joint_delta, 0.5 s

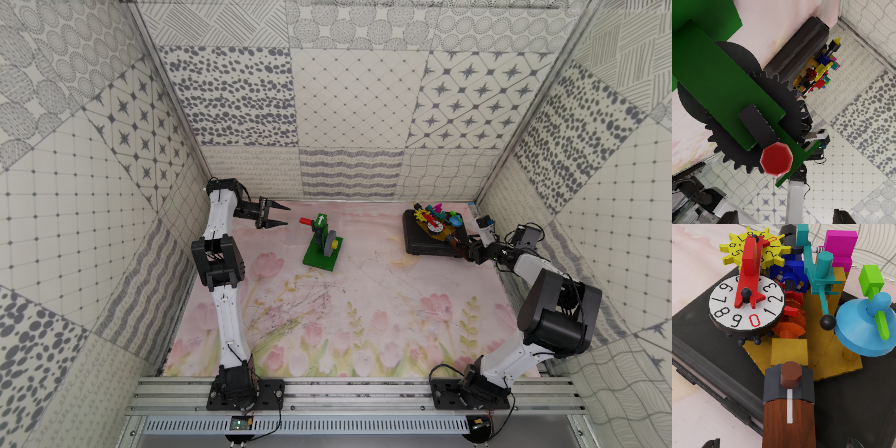R joints -26 99 60 -9 -46 -40, 428 -384 136, 74 44 -51, 52 -86 1, 53. L joints 10 142 141 -92 67 -35, 486 236 198, 13 -92 -38, 67 -19 71, 46. Camera -116 76 888, 64 -1 -77, 0 -100 2

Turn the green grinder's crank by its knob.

R574510635374585548501 L500500500500500500501
